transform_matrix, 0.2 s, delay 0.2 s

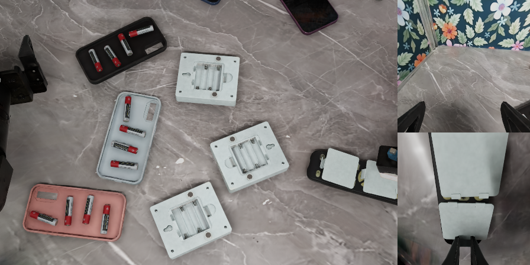R 173 -316 36, 0 0 -100, 96 -29 1, 13. L 380 343 106, 96 17 -24, 17 -99 -2, 95. Camera 11 13 723, 35 3 -94, 1 -100 -3
right matrix: 0.290 0.957 0.004 0.173 0.957 -0.290 -0.005 -0.316 -0.003 0.005 -1.000 0.036; gripper: 0.013
left matrix: 0.241 0.171 0.955 0.380 0.018 -0.985 0.172 0.343 0.970 -0.025 -0.240 0.106; gripper: 0.095

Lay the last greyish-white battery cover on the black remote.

right matrix: 0.291 0.957 -0.006 0.171 0.957 -0.291 -0.004 -0.317 -0.006 -0.004 -1.000 0.037; gripper: 0.006
left matrix: 0.240 0.171 0.955 0.380 0.017 -0.985 0.172 0.343 0.971 -0.025 -0.240 0.107
